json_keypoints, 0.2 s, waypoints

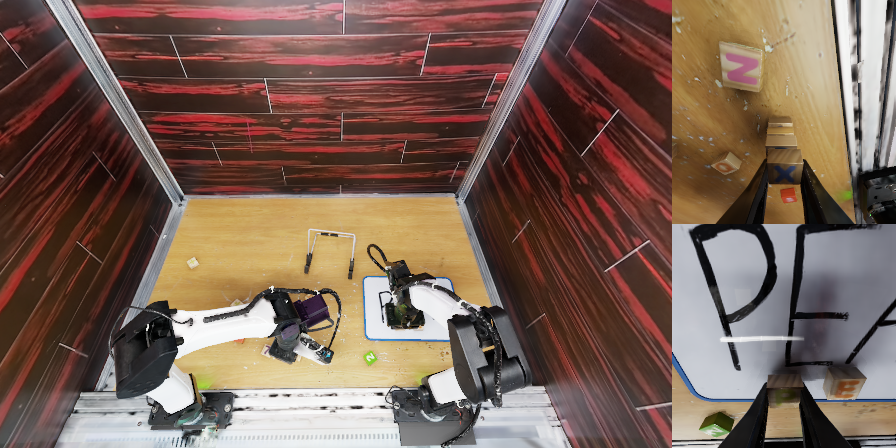R 204 -252 25, -2 -2 -100, 2 -100 2, 29. L 130 59 61, -2 4 -100, -93 38 3, 29. Camera -102 -57 908, 61 -1 -79, -1 -100 0
{"right": {"points": [206.4, -249.8, 144.5, 203.8, -227.0, 24.2, 204.7, -276.4, 25.0]}, "left": {"points": [131.9, 54.5, 181.1, 107.3, 68.3, 62.0, 152.3, 50.1, 60.5]}}

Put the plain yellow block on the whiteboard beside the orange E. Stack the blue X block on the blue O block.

{"right": {"points": [206.0, -250.2, 143.5, 204.8, -234.7, 23.3, 205.4, -268.4, 23.7]}, "left": {"points": [129.6, 53.9, 181.8, 113.2, 62.7, 62.0, 145.1, 49.6, 61.7]}}
